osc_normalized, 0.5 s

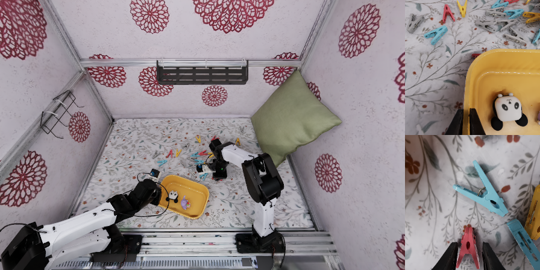R 308 -137 21, -3 12 -99, 100 1 -3, 29. L 220 152 70, 65 -23 -72, -34 -94 0, 7. Camera -127 -61 883, 64 0 -77, -1 -100 0

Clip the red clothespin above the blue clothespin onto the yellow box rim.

[0.000, 0.004, -0.005, 0.024, 0.004, -0.001, -0.02, 0.000, 0.000, 0.000, 0.000, 0.000, 0.000, 0.95]
